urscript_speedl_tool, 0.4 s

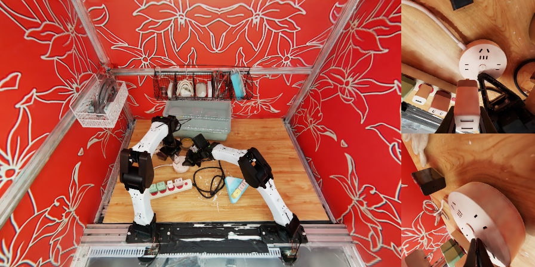R -103 841 475, -75 66 -6, 66 72 -20, 0. L -145 751 466, 11 99 -10, 66 0 75, 26. Camera 883, -1 77 64, 100 1 0

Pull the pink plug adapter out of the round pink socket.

speedl(in_tool([0.001, 0.000, 0.001, 0.01, 0.00, -0.01]), a=5) # right
rq_move(255) # right
speedl(in_tool([-0.001, -0.001, -0.004, -0.01, 0.00, 0.00]), a=5) # left
rq_move(221) # left
